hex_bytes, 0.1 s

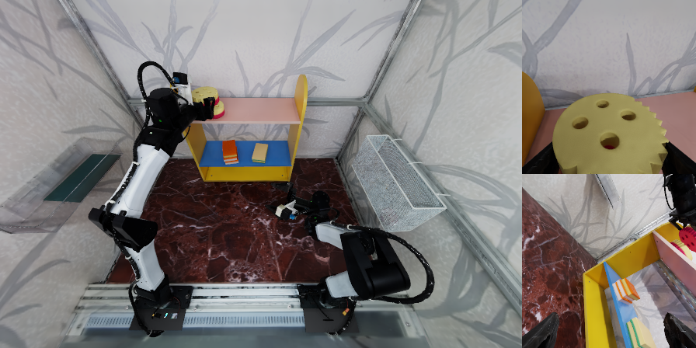R 41 575 363, -94 -5 33, 22 -84 50, 95. L -218 305 612, 26 1 97, 97 -5 -26, 83. Camera 799, 0 77 64, 100 0 0

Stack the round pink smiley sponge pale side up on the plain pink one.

8008008008008008000017B47FA838800800800563
